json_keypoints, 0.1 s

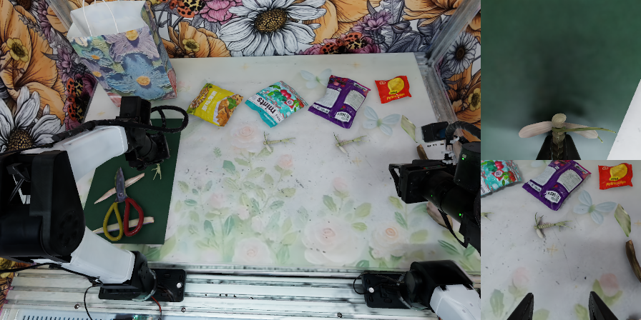R 234 -279 160, 73 11 -67, 14 -99 0, 46. L 331 323 26, 27 8 -96, 28 -96 0, 11. Camera -20 30 702, 45 7 -89, 3 -100 -6
{"right": {"points": [146.3, -291.7, 240.5, 229.7, -246.3, 160.1, 239.0, -311.4, 159.9]}, "left": {"points": [299.3, 313.1, 141.0, 335.5, 307.9, 25.7, 327.0, 337.4, 25.7]}}

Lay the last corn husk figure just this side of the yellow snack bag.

{"right": {"points": [146.4, -291.7, 240.5, 229.6, -246.4, 160.0, 239.0, -311.4, 159.8]}, "left": {"points": [301.9, 318.7, 178.1, 342.6, 307.8, 64.8, 340.4, 336.5, 64.9]}}
